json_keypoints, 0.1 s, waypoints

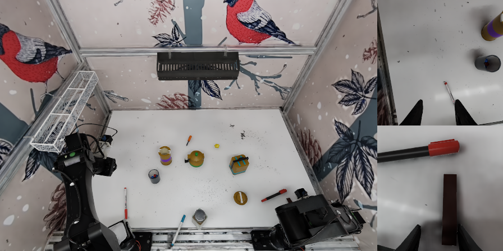R 90 -412 15, 41 13 -90, 23 -97 -4, 44. L 243 374 192, 42 -7 -91, -17 -98 -1, 40. Camera -119 49 883, 64 0 -77, -1 -100 -1
{"right": {"points": [40.9, -428.6, 123.7, 82.1, -381.2, 16.5, 97.0, -443.6, 13.9]}, "left": {"points": [192.6, 382.7, 300.9, 237.3, 345.0, 191.9, 247.8, 403.8, 192.2]}}

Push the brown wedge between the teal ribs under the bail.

{"right": {"points": [44.0, -434.7, 122.2, 86.2, -391.8, 13.5, 100.2, -454.7, 13.2]}, "left": {"points": [193.2, 383.0, 300.9, 238.1, 345.0, 192.1, 248.7, 404.3, 192.4]}}
